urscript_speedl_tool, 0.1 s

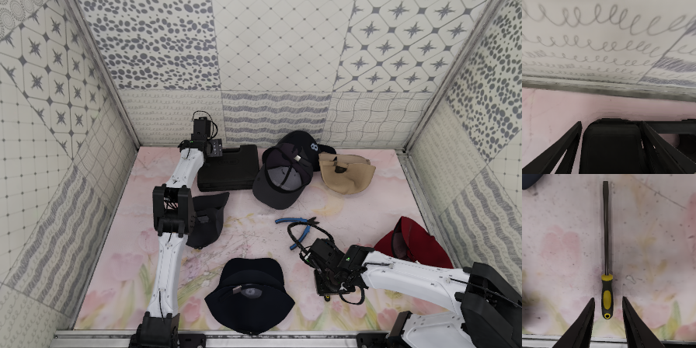R 208 850 263, -2 99 15, 100 1 7, 37. L -203 822 794, -5 70 71, 100 -1 8, 79. Camera 884, 1 78 63, 100 -1 0

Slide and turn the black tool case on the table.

speedl(in_tool([-0.001, 0.003, 0.015, 0.00, 0.00, 0.00]), a=5) # right
rq_move(154) # right
speedl(in_tool([0.000, 0.000, 0.000, 0.00, 0.00, 0.00]), a=5) # left
rq_move(44) # left
